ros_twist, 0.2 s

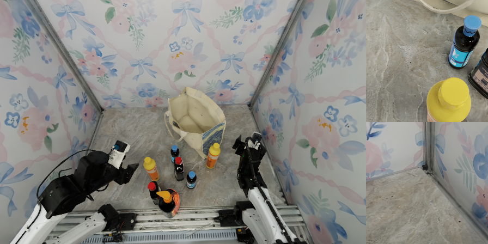R 305 -374 228, 88 -43 -19, -44 -90 -2, 92. L 177 181 310, 66 -40 -64, -52 -85 1, 67. Camera -90 -32 918, 61 -1 -80, -3 -100 -1

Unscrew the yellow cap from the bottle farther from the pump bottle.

right_twist: {linear: {x: 0.000, y: 0.000, z: 0.000}, angular: {x: 0.00, y: 0.00, z: 0.00}}
right_gripper: {position: 0.092}
left_twist: {linear: {x: -0.038, y: -0.040, z: -0.010}, angular: {x: 0.04, y: 0.07, z: -0.13}}
left_gripper: {position: 0.066}
